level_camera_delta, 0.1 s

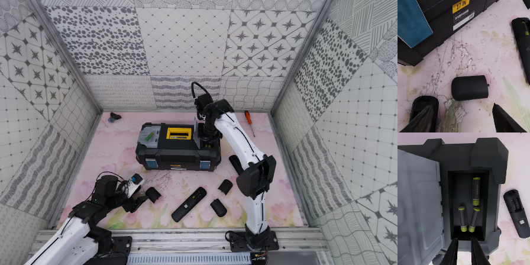R 57 673 474, -4 98 21, 100 4 -1, 14. L -241 807 271, 50 71 49, 70 0 -71, 69. Camera 896, 2 80 60, 100 -2 0

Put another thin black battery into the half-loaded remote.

R495509509499493504501 L500500500500500500501
